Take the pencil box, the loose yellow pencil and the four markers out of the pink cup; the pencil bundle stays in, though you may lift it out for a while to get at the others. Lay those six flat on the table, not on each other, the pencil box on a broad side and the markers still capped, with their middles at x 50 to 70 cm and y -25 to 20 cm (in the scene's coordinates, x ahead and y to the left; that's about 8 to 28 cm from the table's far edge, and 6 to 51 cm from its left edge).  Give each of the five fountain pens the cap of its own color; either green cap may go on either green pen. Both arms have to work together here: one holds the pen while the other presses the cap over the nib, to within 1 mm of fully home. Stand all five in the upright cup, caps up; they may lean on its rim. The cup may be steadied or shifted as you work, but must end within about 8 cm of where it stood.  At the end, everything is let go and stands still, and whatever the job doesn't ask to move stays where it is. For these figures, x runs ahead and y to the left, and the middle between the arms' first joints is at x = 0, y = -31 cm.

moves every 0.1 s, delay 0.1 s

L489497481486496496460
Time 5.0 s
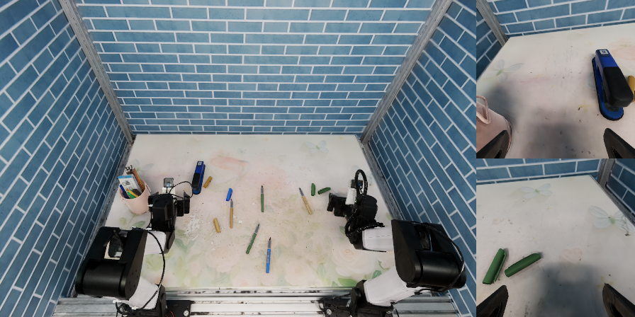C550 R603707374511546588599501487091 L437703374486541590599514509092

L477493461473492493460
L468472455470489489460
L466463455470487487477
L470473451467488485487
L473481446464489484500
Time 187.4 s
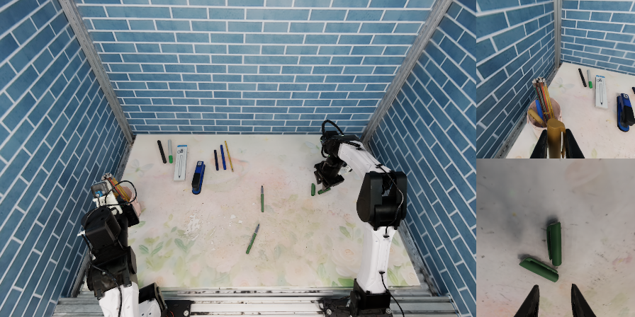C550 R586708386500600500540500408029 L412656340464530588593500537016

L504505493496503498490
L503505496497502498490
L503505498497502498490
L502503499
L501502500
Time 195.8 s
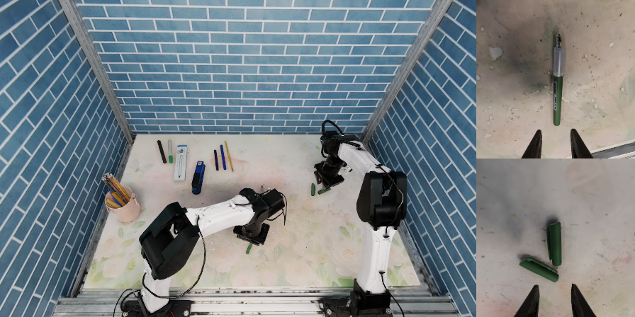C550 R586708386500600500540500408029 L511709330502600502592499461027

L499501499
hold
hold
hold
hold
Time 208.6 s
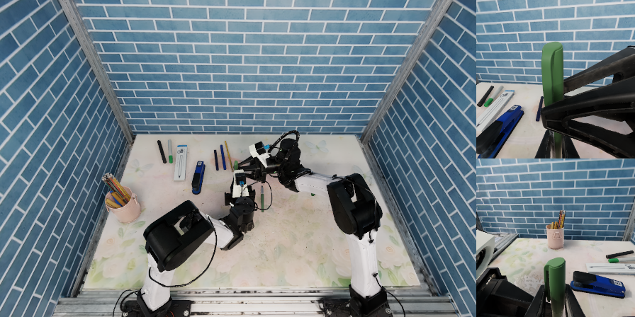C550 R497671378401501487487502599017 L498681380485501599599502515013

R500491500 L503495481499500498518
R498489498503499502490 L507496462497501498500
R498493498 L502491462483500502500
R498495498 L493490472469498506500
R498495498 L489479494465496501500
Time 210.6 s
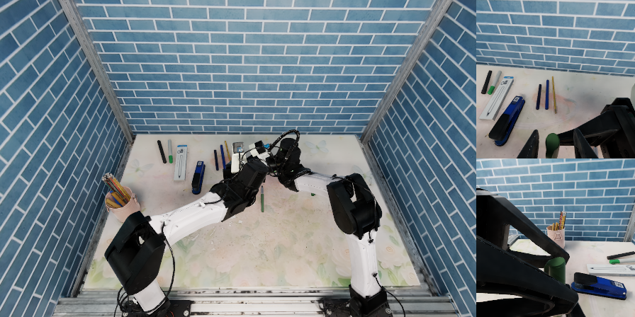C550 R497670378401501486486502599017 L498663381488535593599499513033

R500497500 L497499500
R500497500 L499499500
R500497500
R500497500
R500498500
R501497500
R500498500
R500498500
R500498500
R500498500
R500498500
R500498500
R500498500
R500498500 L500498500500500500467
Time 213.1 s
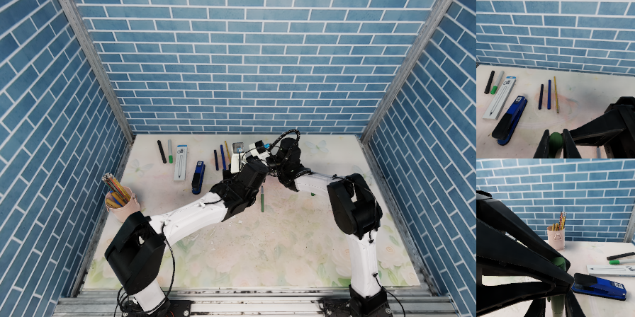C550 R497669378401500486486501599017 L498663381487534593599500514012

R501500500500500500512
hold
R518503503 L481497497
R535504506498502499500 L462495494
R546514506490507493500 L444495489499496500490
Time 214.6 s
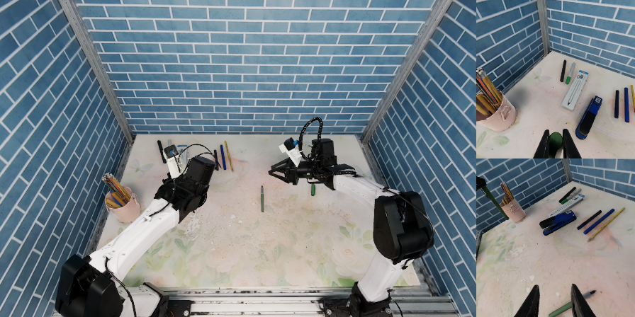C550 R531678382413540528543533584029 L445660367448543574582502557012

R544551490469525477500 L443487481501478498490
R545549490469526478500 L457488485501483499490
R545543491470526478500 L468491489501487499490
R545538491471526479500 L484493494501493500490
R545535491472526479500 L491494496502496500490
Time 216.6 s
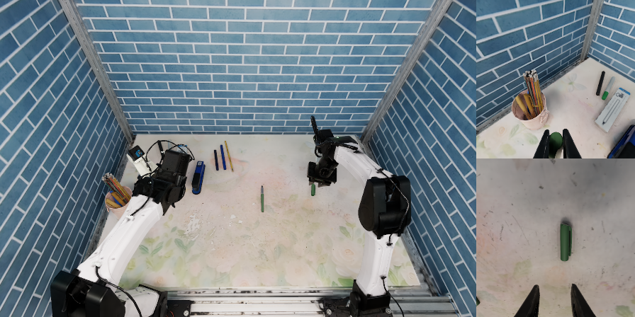C550 R576703385496599510597506477029 L425656361431544557564500577012

R507523484488502496500
R506520486490501497500
R504512490494500498500
R503504495
R502501497
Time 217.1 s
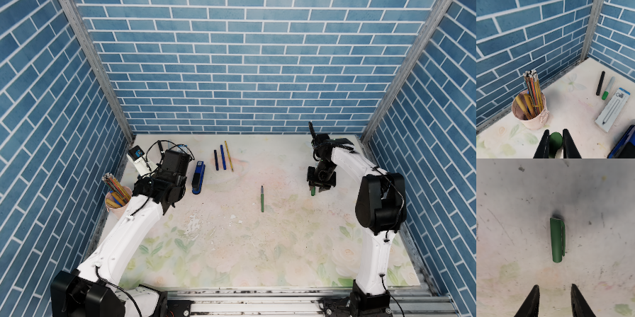C550 R578708382499600501597501475029 L425656361431544557564500577012

R501501497
R500501497
R499501498
hold
hold
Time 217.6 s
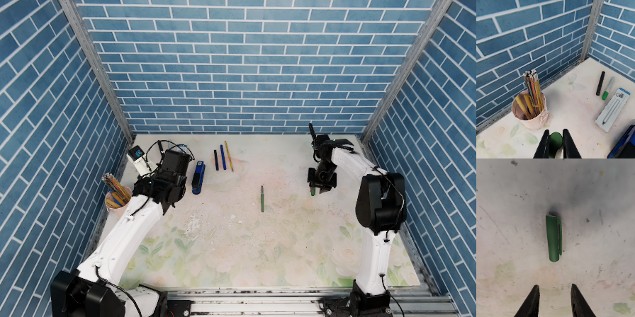C550 R578709381500600500597500475029 L425656361431544558564500577012

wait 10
L480498505501498499490
L461496510503495498490
L445494512503493498490
L443494513502494499490
L446496514501496500490
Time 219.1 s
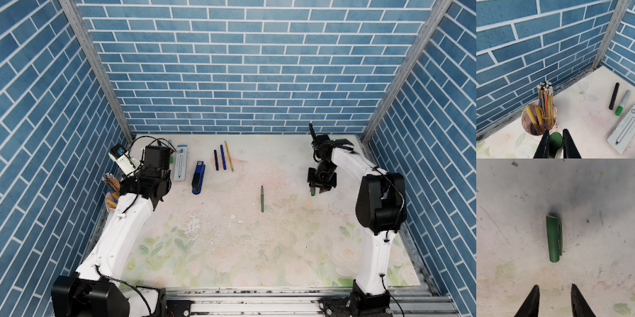C550 R578709381500600500597500475029 L411655361425544550555498584012

L447496516501497501490
L463507516502500501490
L479516515504502502490
L496532513504504501490
L504545510503505501490
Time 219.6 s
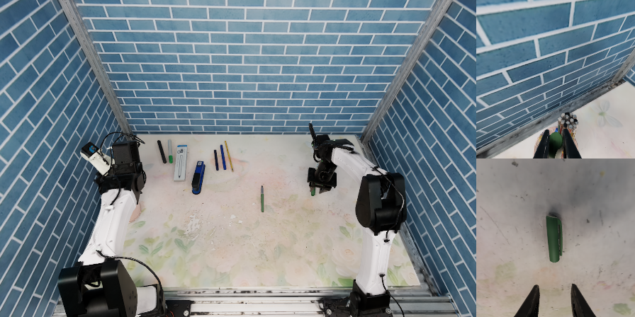C550 R578709381500600500597500475029 L392658363420543542546499589012

L507550508502505500490
L506548507503504500490
L507542507504504500490
L507538507504503500490
L507531506504503500490
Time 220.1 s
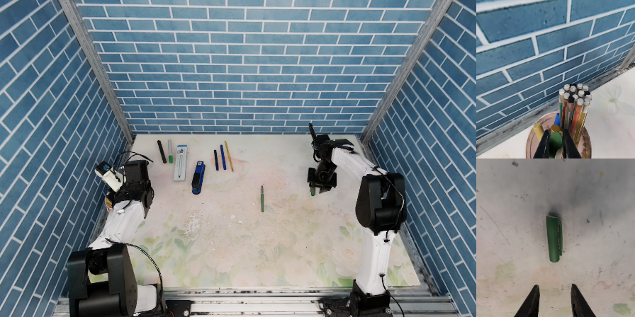C550 R578709381500600500597500475029 L393679363421545542548502588012

L506526505504502500490
L504518503504502500490
L503512503504502500490
L503506503504501500490
L503504503503501500490
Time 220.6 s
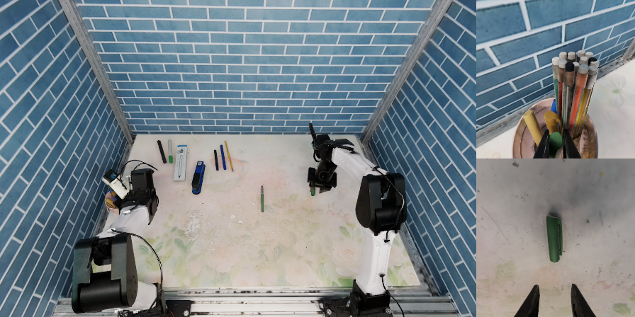C550 R578709381500600500597500475029 L394688363422545543549502587012

L503503502
L502503501
L502503501
L502503501
L502503501
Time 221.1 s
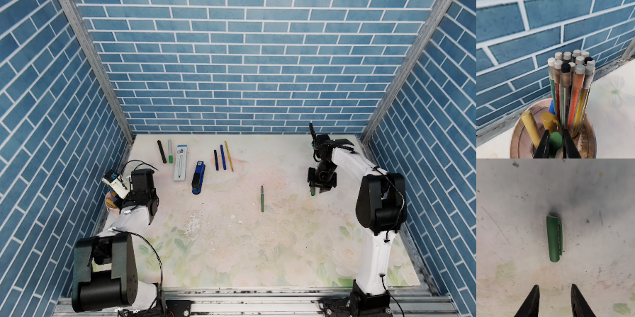C550 R578709381500600500597500475029 L395688363422545544549501587012

L502502500
L501501500
hold
hold
hold
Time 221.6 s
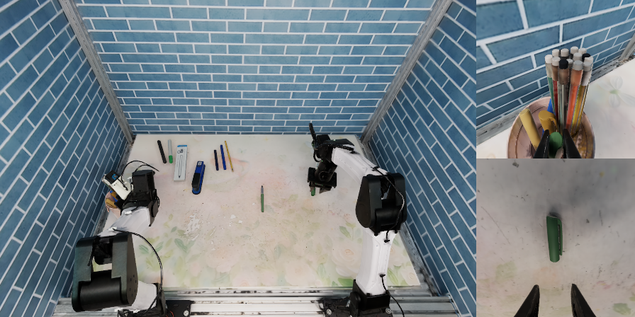C550 R578709381500600500597500475029 L395688364422544545550500587012

L500500500500501500514
L500501500500501500512
L500501500500501500510
hold
hold
hold
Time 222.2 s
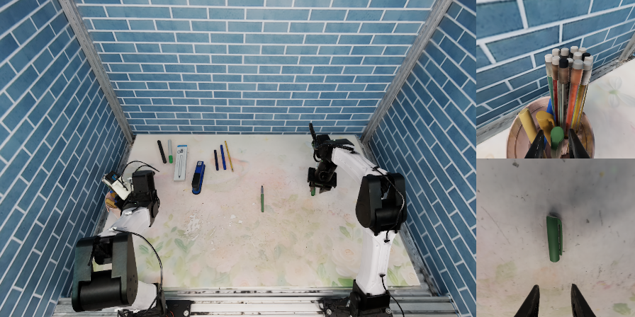C550 R578709381500600500597500475029 L395689364422544545550499587023

L516497488495501500500
L532493477492501500500
L550494478489505497500
L556497481487506496500
L557505489484508493500
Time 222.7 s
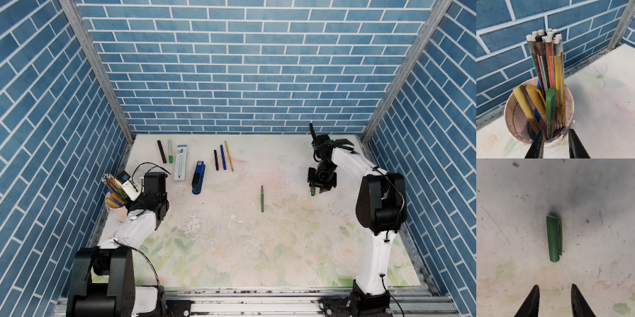C550 R578709381500600500597500475029 L408687362428548549557502582023

L558509494483509492500
L558514496482510491500
L560519496481512490500
L560519496481512490500
L561517497481513490500
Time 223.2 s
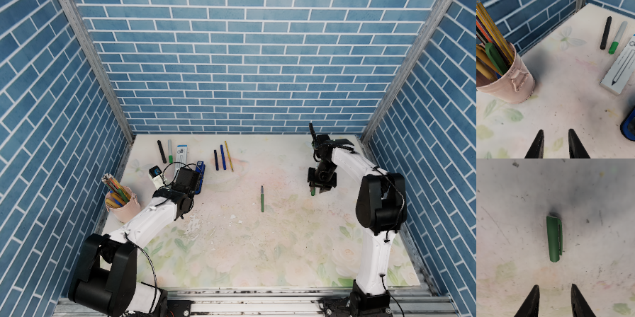C550 R578709381500600500597500475029 L434690364444564552573508568023

L562516498481513490500
L562516497481513490500
L562516497480514490500
L562516496480514491500
L562516496480515491500
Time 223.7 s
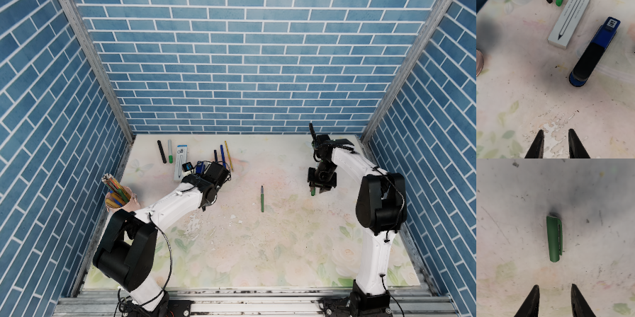C550 R578709381500600500597500475029 L462696367465581548587509549023

L562516495480515492500
L562515495480516492500
L562515495479517492500
L561515494479517493500
L560515493479518493500
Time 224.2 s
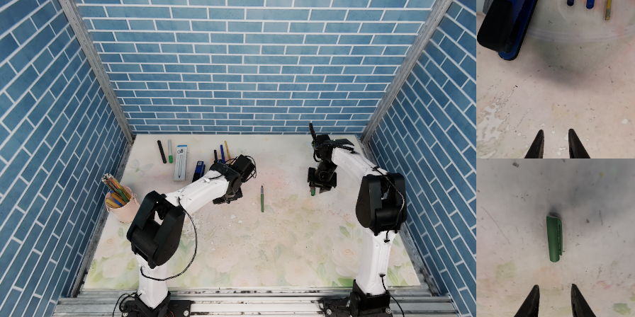C550 R578709381500600500597500475029 L489701370486592536596503528023

L559516491478518494500
L558515490478519494500
L555515491479518495500
L552514491481518496500
L538512491484514498500
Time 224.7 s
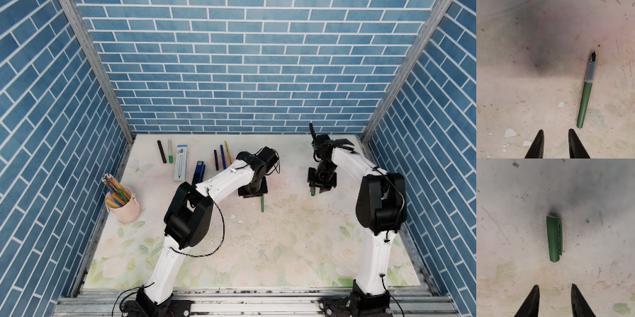C550 R578709381500600500597500475029 L516705374505598520600494507023

L526511490487511500500
L508508487490507502500
L497506486492504504500
L493506486493502504500
L494505489494502504500
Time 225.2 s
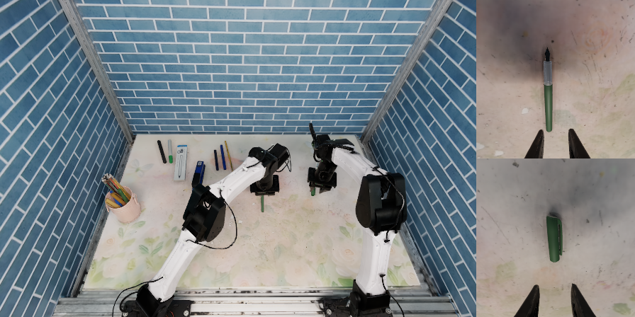C550 R578709381500600500597500475029 L526707375511599512599489497023

L495504490495501504500
L495504491496501504500
L496505493496501503500
L497505495497501502500
L499504497
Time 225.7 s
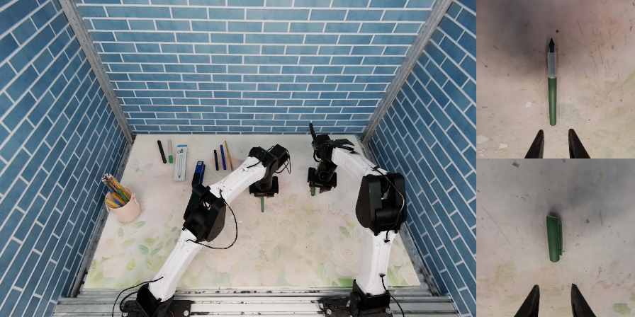C550 R578709381500600500597500475029 L525708372509599508600491496023

hold
hold
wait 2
R502507508 L500507509
R504513514500498500500 L499514515
R504516518 L499517518
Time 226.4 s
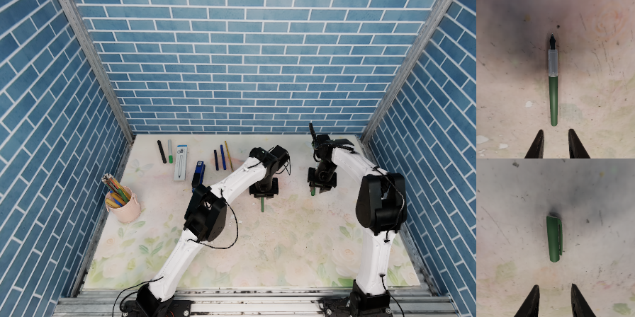C550 R578709381500600501597500475029 L526709372509599507600492495023

R504523517 L498519514
R504526512 L496516512
R502525509498498499500 L497512511
R502521508 L498508509
R502520507 L498511507
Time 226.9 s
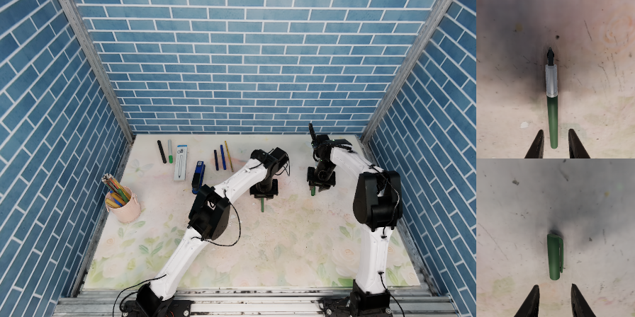C550 R579713385500600501597501477029 L526715375508600506600492494023

R502520506 L498512506
R502520505 L498514505
R502522503 L498514505
R502523501 L498514505
R502523499497500500500 L498512504
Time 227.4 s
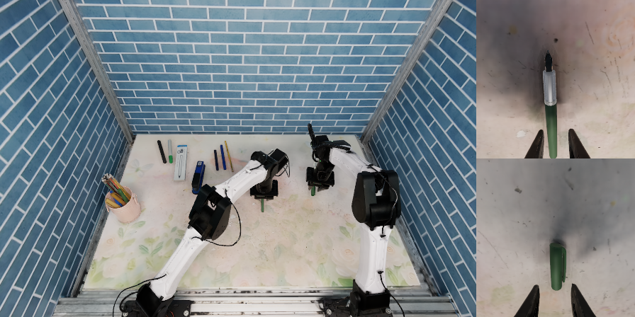C550 R579715386499600503598501478029 L526718376508599506600492494023

R502520499497500500500 L497509504
R502518499497500500500 L497507504
R502517500497500499500 L497506504
R502517499496501499500 L497506504
R502514499497500499500 L497505503
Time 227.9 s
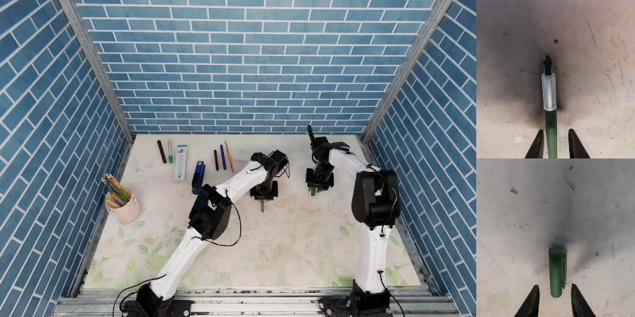C550 R579717386500600502598501478029 L527719376508599506599492494023

R502508500 L497505503
R501500502 L497504502
R501498501 L498502502
R501498501
hold
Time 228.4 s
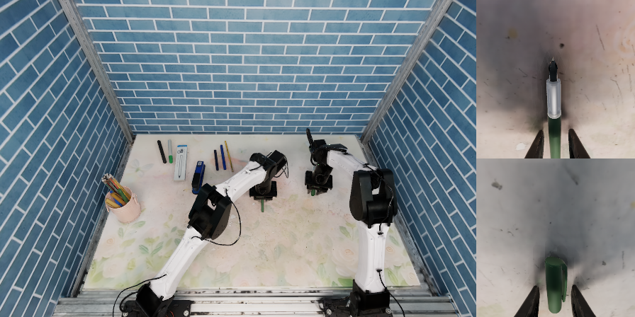C550 R579721386500600499598500478029 L526721377508599506600492495023

R501498501
hold
R501499501500501500470 L500500499500500500477
R501499501500501500470 L501500499500500500477
R500498501500500500485 L501499499500500500491
R499499501500500500485 L501499499500500500491
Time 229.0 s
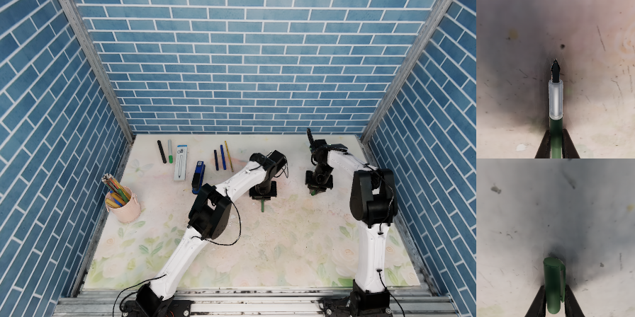C550 R580721386500600500598500478016 L526721377508599506600492495010

R499499500500500500485 L501499499500500500491
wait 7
R497480499501499501490 L496481498502500500491
R494460499502498502490 L492463496503500501491
R482448502509492507490 L486450507516499499491
R470442504516486513490 L482438519530497497491
R459442503521480518490 L476434526541496496491
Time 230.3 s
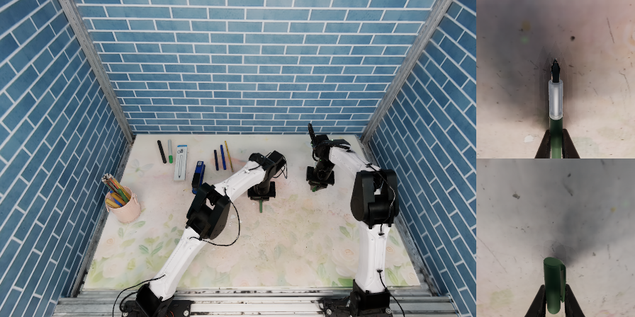C550 R579713388498600503598503480016 L522719374505600508600495495010

R453448503524476520490 L479434536548496493491
R452456505525474521490 L479441538551496493491
R451459506525474521490 L478446537551496495491
R451457507526473521490 L480446536551496495491
R450453507528473522490 L483439535553496495491
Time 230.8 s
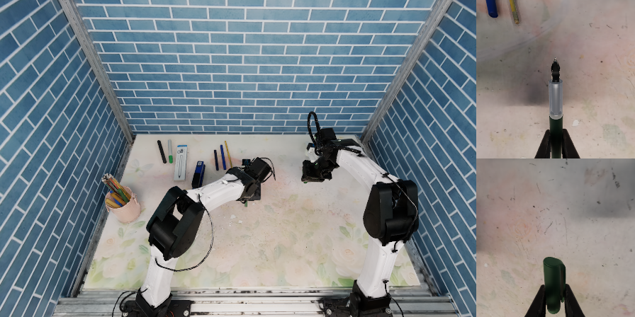C550 R564697387473594522596526508016 L507706377504587550600497497010

R449450506529472522490 L489434533553496494491
R449448505530472523490 L493431530552496494491
R450448504530472522490 L500430527551496494491
R450448502530472522490 L503430523549496494491
R451447501530472522490 L509430519548496493491
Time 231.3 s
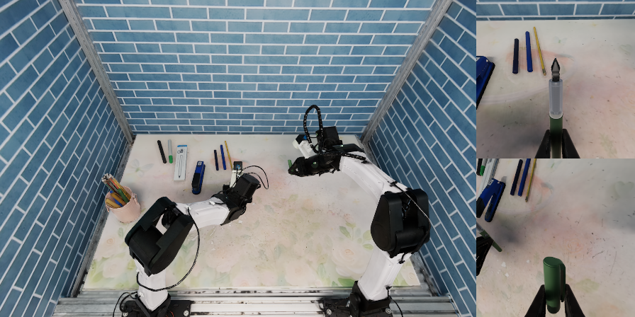C550 R549684388444576534581540543016 L500698383502553585600499498010

R451446499531472523490 L514430516548496492491
R452445498532472523490 L517443513544496495491
R452443496532472523490 L517457509539496499491
R452442495533471524490 L511464506530496501491
R452444494533471524490 L507464504525496500491
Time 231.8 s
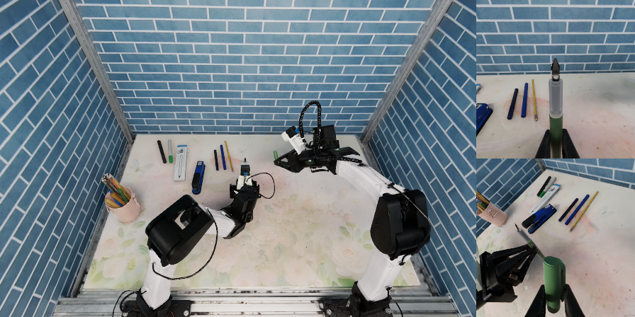C550 R533671389419550532554539575016 L507689388503512599600501497010

R454450493533471523490 L503460503519497497491
R455456494532471522490 L502462501515498495491
R457457494532472522490 L501470499511499496491
R459453494533473522490 L502477499508499496491
R464461493528476520490 L502480499506500497491
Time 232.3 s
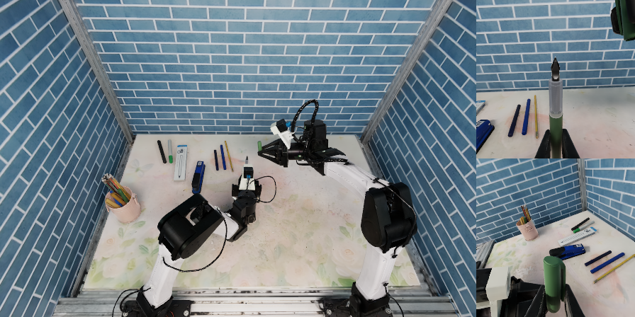C550 R517659390403519516520521596016 L508684389500498600600502500010

R468471493523478517490 L503482499506500497491
R480488492515485511490 L502485500505500497491
R489501492509490507490 L502488500504500498491
R496501491506494504490 L501493500
R498500492504496503490 L500498500
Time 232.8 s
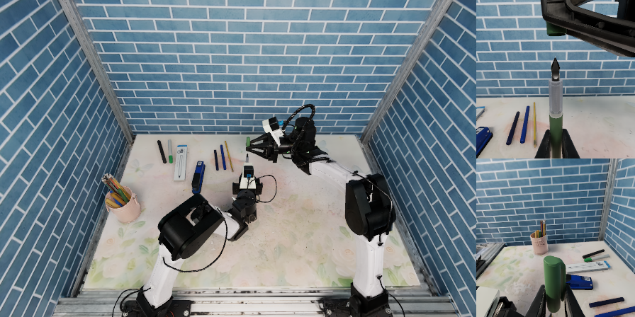C550 R508654390400502500500504600016 L508680389500493600600500500010

R499502493503497502490
R499504494501497501490
R498504495
R498504495
R498504496
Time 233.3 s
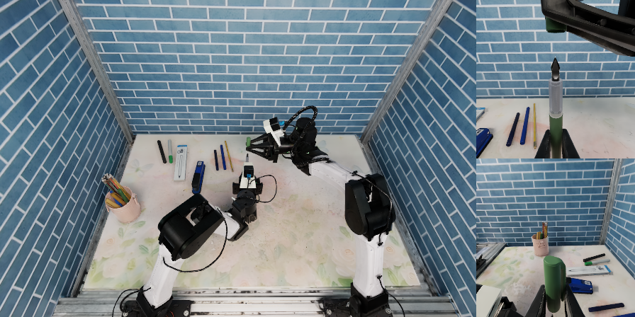C550 R508653389400501498498501600016 L508679389500492600600500500010

R498504497
R499503498
hold
hold
hold
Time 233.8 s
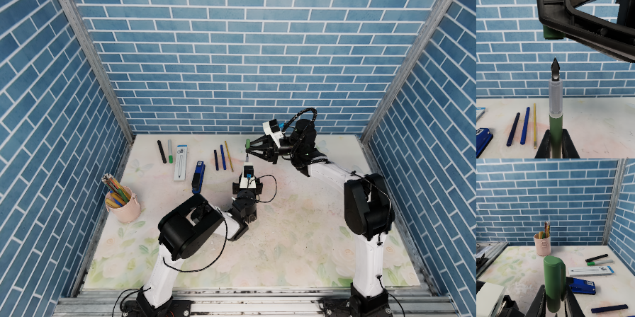C550 R507654388400500496496501600016 L508680389500492600600500500010

hold
R500502501
R500504502 L499501499
R499508502
R500510502
R500511501
R500507501
R500505501
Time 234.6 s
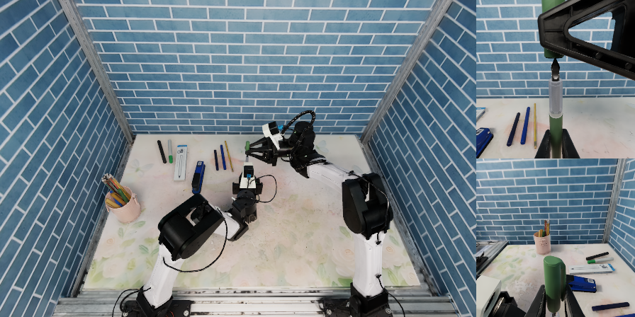C550 R507657388400500496496502600016 L508680389499492600600500501010

R500506501
R500507501
R500506501
R500503501
hold
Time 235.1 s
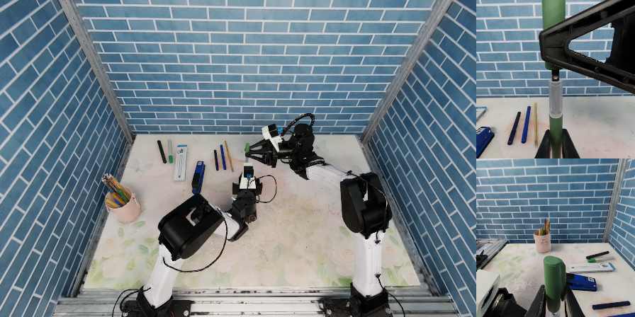C550 R507659388400500496496501600016 L508680389499493600600501501010

hold
L500498500
L500498500
L500498500
L500498500
L500498500
L500498500
L500498500
hold
hold
L500498500
L500498500
L500498500
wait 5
R500514501
R500528501
R500536501497500499490
R500535500494500498490
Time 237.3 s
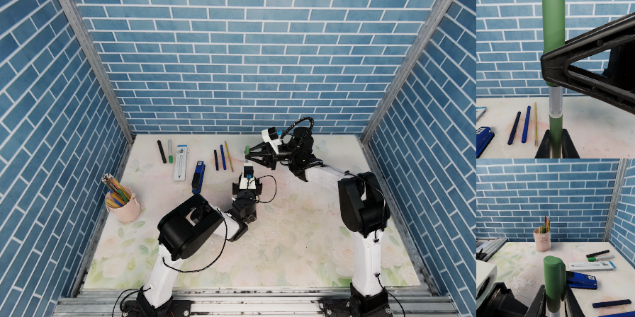C550 R507664388400500496496500600016 L508680389500493600600501500010

R500529499490500497490 L501497500
R501527498487500496490 L500497500
R501530498483500494490 L500497501
R501538497479500493490 L500497501
R501536497480500494490 L500496501
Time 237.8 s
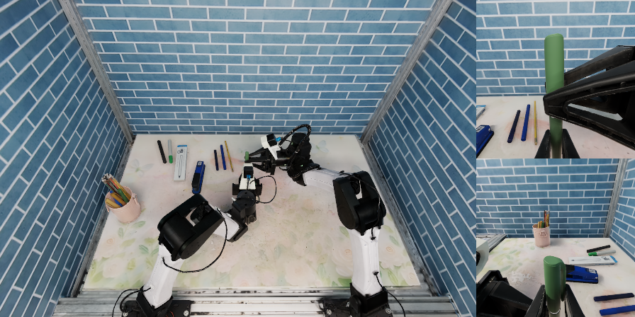C550 R507670388400501496496500600016 L508681389500494600600501500010

R501541496478500493490 L500495501
R501545496476500492490 L500495500
R501548496474499491490 L500494500
R501546496475499492490 L500494500
R501548495473499491490 L500494501
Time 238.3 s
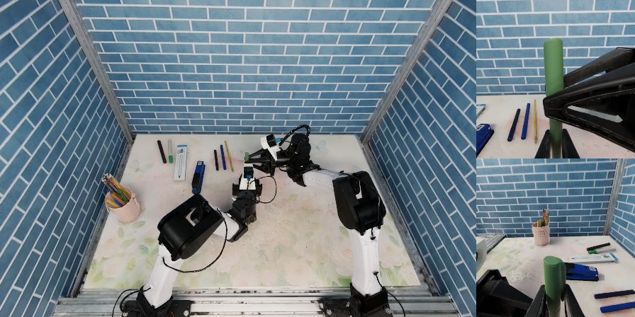C550 R507671388400501497497502600016 L508682389500495600600501500010

R501551495472499491490 L500494501
R502554495471499490490 L500493500
R502557495470499490490 L501493500
R502560494468499490490 L500493500
R502560494468500490490 L500494501
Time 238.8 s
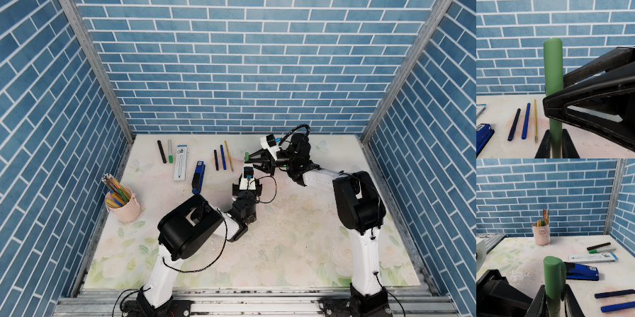C550 R507671388400501497497502600016 L508682389500495600600501500010

R502560494468500490490 L500494501
R502559494468500490490 L500493500
R502559494469500490490 L501493500
R502559494469500490490 L501493500
R502559494469500490490 L500493501
R502559494469499490490 L500493501
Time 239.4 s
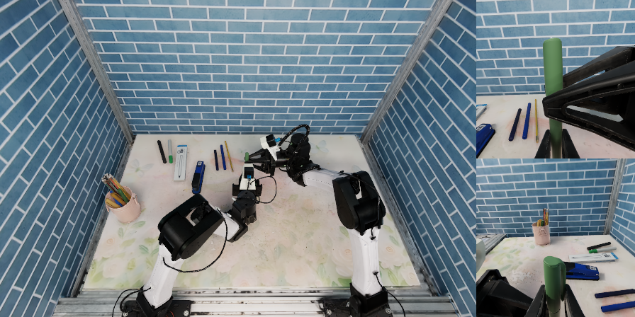C550 R507671388400502497497503600016 L508682389500495600600502500010

R502559494469499490490 L501493500
R502559494469499490490 L501494500
R502560494468500490490 L501494500
R502560494468500490490 L500495501
R502560494468500490490 L501495501501500497491
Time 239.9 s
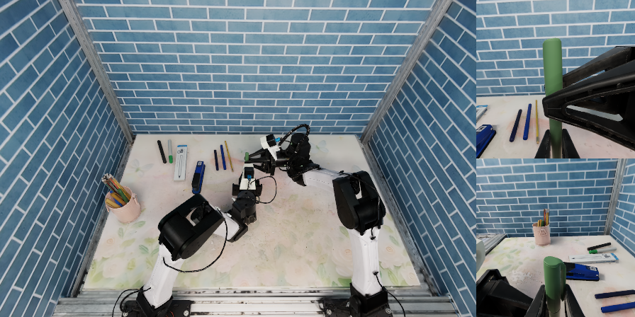C550 R507671388400501496496502600016 L508682389500495600600503501010

R501524497486500496490 L501495501501500497525
R501489501504500502490 L501495500501500497525
R501490501504500502490 L500496483500500497518
R498490499505499502490 L503503464496502499500
R497496498 L502510463482502507500
R497499498 L501516469469503513500
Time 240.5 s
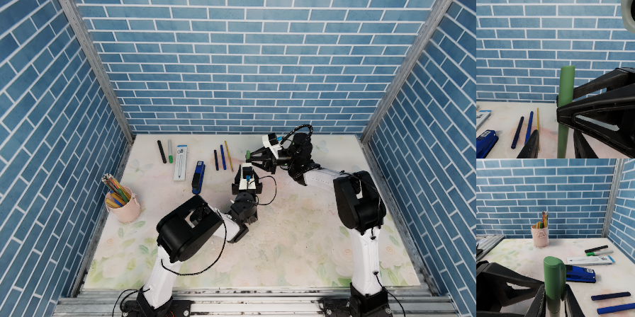C550 R508669389400500497497500600016 L508673385497487599600496502033

R497499498 L493521486458501517500
R498499498 L488539497449499521500
R498499499 L493547508446501521500
R499498499 L494535514447502517500
R500498500 L488529526453500515500
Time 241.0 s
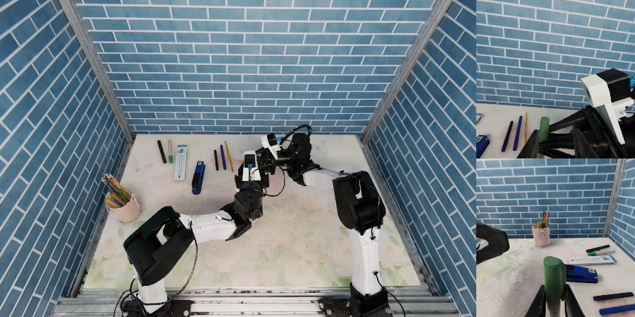C550 R507670389400500496496501600016 L512656381502496600599489497033

R500498500 L483527536458499513500
R500498501 L481536529462498513500
R500498501 L480554519464498516500
R500498501 L483572506466499518500
R500498501 L488589496468500520500
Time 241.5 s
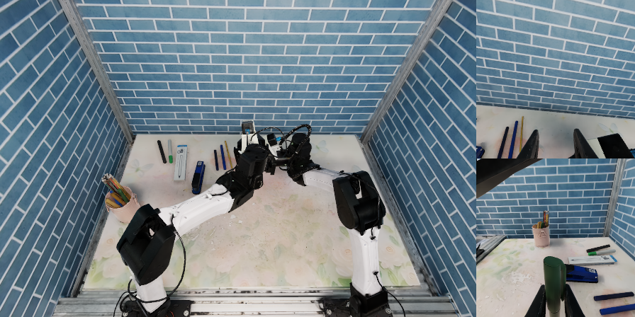C550 R507670389400500496496501600016 L511640392503507600598482498033

R500498501 L491594491470500521500
R500498501 L491586491473499519500
L491582491475498518500
L490579492476498517500
L490575492478498517500
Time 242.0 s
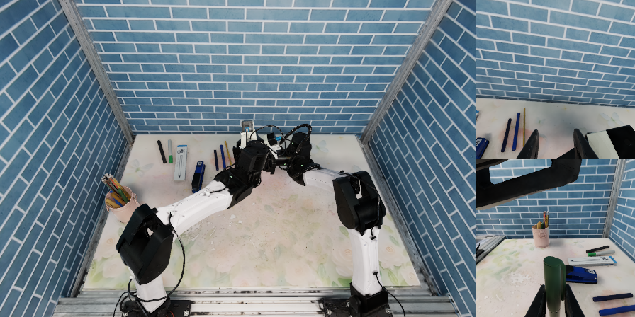C550 R507669389400500496496501600016 L511645393505516599599485497033

L491567492480499517500
L491552492483499515500
L492533493488499512500
L492520493491500509500
L493515494493500508500
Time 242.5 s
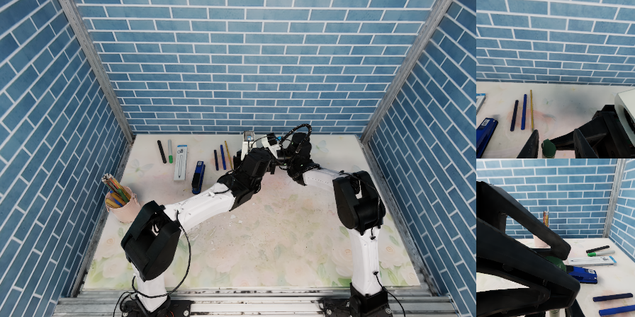C550 R507669389400500496496501600016 L510660392502529596600494500033

L494512495494500507500
L495509496496500505500
L497505497497500503500
L498502499
hold
